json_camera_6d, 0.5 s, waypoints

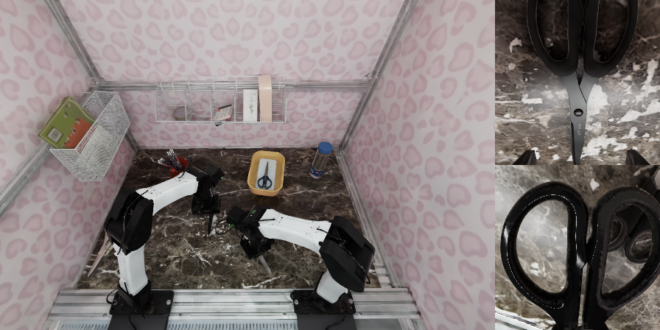R 37 315 789, 5 67 74, 84 -42 33, 16. L -160 202 903, 2 66 75, 100 -4 0, 56. Camera 885, -1 -64 -77
{"right": {"position": [0.037, 0.315, 0.789], "rotation": [-0.533, -0.610, 0.587, 0.845, -0.422, 0.329], "gripper": 0.016}, "left": {"position": [-0.160, 0.202, 0.903], "rotation": [-0.034, -0.754, 0.656, 0.999, -0.042, 0.003], "gripper": 0.056}}

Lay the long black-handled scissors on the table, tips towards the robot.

{"right": {"position": [0.059, 0.264, 0.806], "rotation": [-0.369, -0.708, 0.602, 0.929, -0.289, 0.229], "gripper": 0.000}, "left": {"position": [-0.160, 0.202, 0.903], "rotation": [-0.032, -0.753, 0.657, 0.999, -0.040, 0.004], "gripper": 0.057}}
